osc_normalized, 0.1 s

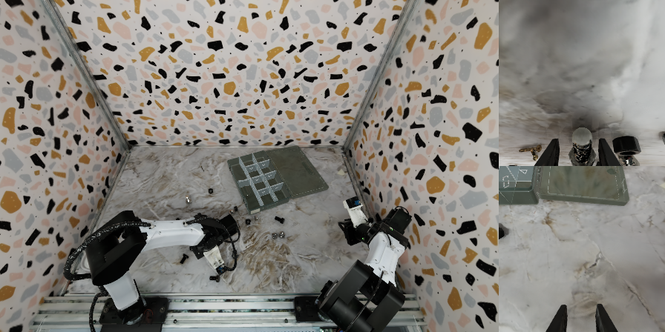R 246 -397 123, 68 24 -69, 33 -94 1, 25. L 213 107 22, 30 21 -93, -59 81 -1, 33. Camera -131 -47 883, 65 -2 -76, -1 -100 1

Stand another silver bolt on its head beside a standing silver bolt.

[0.000, 0.000, 0.000, 0.000, 0.000, 0.000, 0.48, 0.000, 0.000, 0.004, 0.000, 0.000, 0.000, 0.29]
